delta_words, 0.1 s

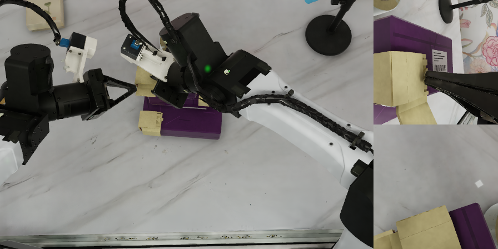R -58 681 357, -55 74 38, 42 -15 90, 0. L -104 660 317, 83 41 37, 48 -87 -11, 0. Camera 851, 0 94 35, 100 0 0

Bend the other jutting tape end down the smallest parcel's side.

R down 2 near 1 tipnear 1 tipright 1 L right 6 up 6 near 1 tipaway 2 ccw 1
